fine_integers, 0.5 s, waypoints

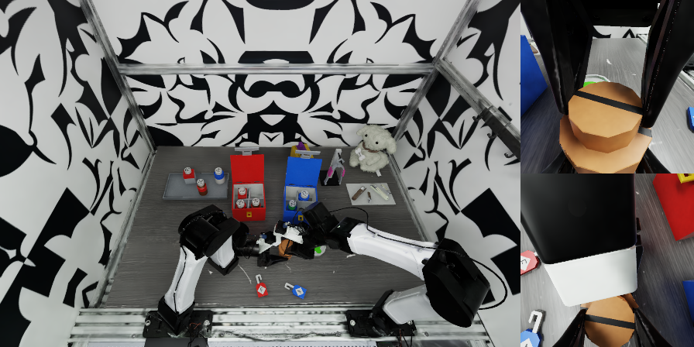R 217 -37 80, 13 57 -81, 98 -21 1, 41. L 219 -24 25, 0 -98 -20, -100 0 0, 47. Camera -128 72 892, 63 -1 -78, -1 -100 1
21732,-3683,7992,-20779,-16812,-6865,4067,21864,-2428,2548,13535,-13640,11047,4720

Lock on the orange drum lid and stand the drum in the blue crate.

21834,-3657,7991,-24178,-13093,-7878,2972,22054,-2354,2521,13685,-13529,11037,3832
